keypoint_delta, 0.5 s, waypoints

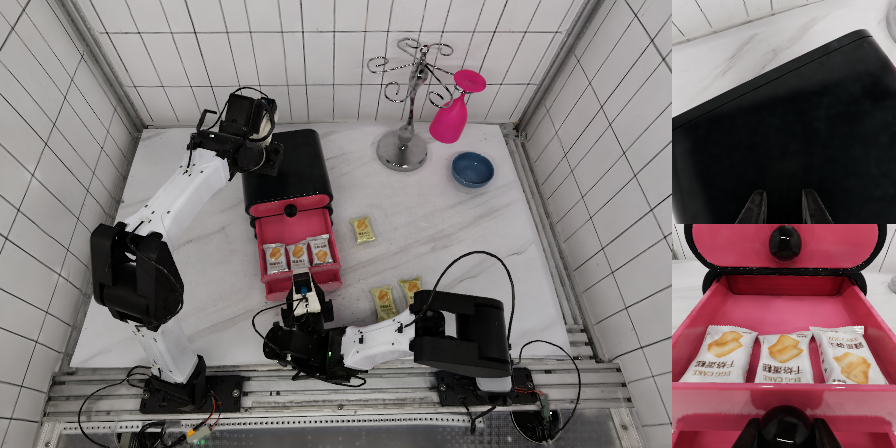R -62 789 315, -18 25 95, 98 0 18, 30. L -142 684 574, 18 78 60, 96 0 -28, 22. Camera 884, 1 86 50, 100 -1 0

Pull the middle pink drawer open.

R509497486502506498491505498 L502518501501511486493511488
